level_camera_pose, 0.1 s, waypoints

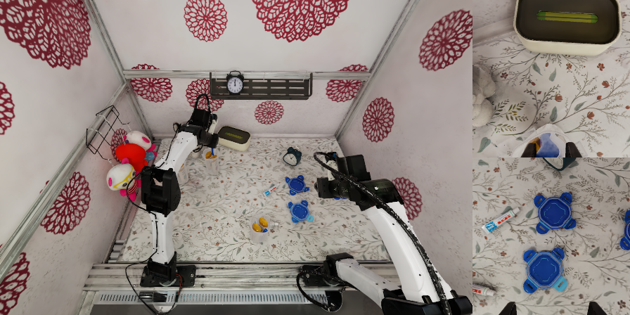R 321 617 379, -5 82 57, 100 1 8, 46. L -112 679 667, 20 79 58, 94 1 -34, 20. Camera 879, 0 77 64, 100 0 0
R580654345495582557600501508046 L472670417520579558594501466020

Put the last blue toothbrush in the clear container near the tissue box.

R580654345495582557600500509047 L472671417521576562594502466015
